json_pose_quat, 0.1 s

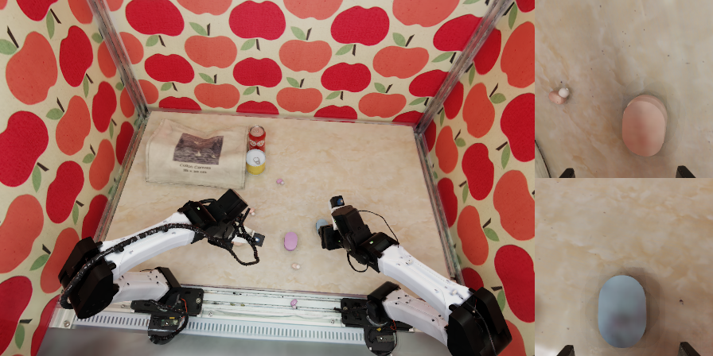R 221 -170 67, 55 22 -80, 29 -96 -7, 63. L 186 129 92, 31 -21 -93, -90 25 -36, 60. Camera -182 24 974, 54 1 -84, 6 -100 2
{"right": {"position": [0.221, -0.170, 0.067], "rotation": [0.077, -0.940, -0.129, -0.305], "gripper": 0.063}, "left": {"position": [0.186, 0.129, 0.092], "rotation": [0.062, -0.586, 0.787, -0.181], "gripper": 0.060}}

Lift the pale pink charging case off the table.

{"right": {"position": [0.223, -0.168, 0.068], "rotation": [0.083, -0.938, -0.131, -0.311], "gripper": 0.064}, "left": {"position": [0.182, 0.143, 0.085], "rotation": [0.030, -0.568, 0.814, -0.114]}}
